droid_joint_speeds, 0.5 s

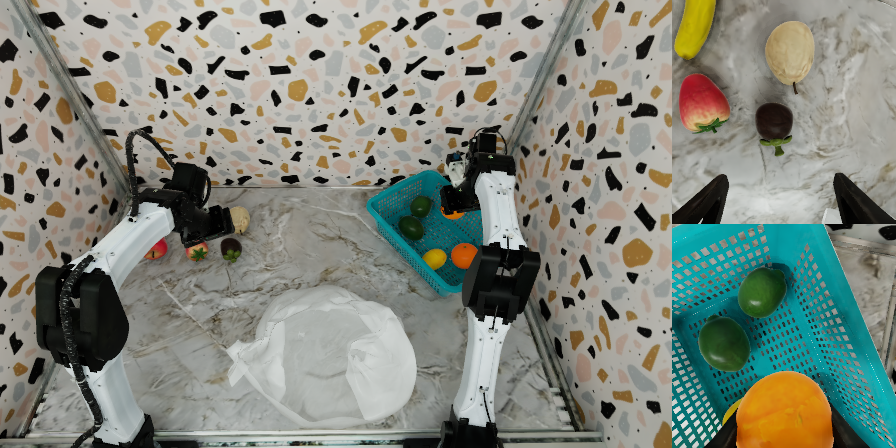R joints -10 135 137 -69 -6 -18, 539 -379 149, 39 3 -92, 15 -99 3, 52. L joints -10 110 95 -49 2 -25, 461 217 143, 42 -12 -90, 21 -95 23, 77. Camera -121 -55 888, 63 -2 -77, -1 -100 1

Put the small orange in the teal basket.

[-0.01, 0.04, -0.22, 0.27, 0.00, 0.01, 0.57, 0.00, 0.00, 0.00, 0.01, 0.00, 0.00, 0.18]
